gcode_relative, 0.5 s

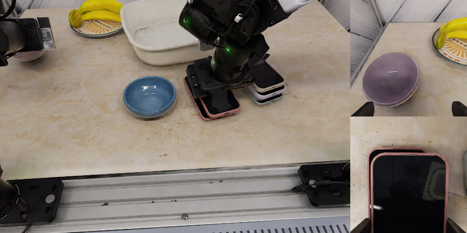R 239 -88 36, 37 6 -93, 22 -97 3, 76. L 383 352 110, 88 20 -44, 18 -98 -8, 87. Camera -155 14 410, 65 -2 -76, -5 -100 -2

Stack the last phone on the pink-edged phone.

T1 G91 G1 X-0.1 Y-0.4 Z-0.4 A-0.1 B-0.1 C-0.1 S61.4
